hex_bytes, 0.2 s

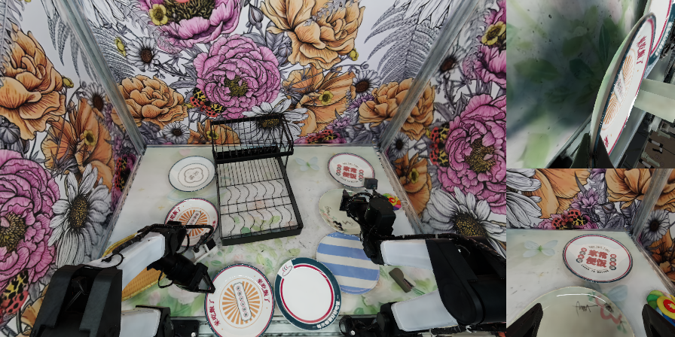R 372 676 460, 16 28 95, 99 -9 -14, 93. L -122 734 168, 66 69 -29, 64 -72 -26, 5. Camera 794, 0 76 65, 100 0 0

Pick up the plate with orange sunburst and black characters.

8008008008008008000008AA8B77047D9837822FFF
